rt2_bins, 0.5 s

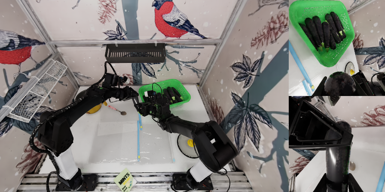R 376 -14 198, 54 82 -20, 61 -54 -57, 31. L 432 3 226, 30 -78 -55, -25 -62 74, 37. Camera -52 -58 795, 64 0 -77, -1 -100 -1

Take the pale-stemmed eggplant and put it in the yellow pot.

0 128 128 128 128 128 128 89 128 128 128 128 129 129 163
